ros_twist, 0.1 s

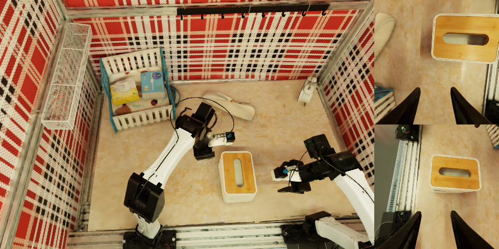R 149 -171 191, 3 59 -80, 100 4 6, 54. L 286 70 191, 8 -36 -93, -100 -4 -8, 54. Camera -144 172 1107, 51 -2 -86, -5 -100 0

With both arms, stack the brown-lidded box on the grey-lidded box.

finished: true
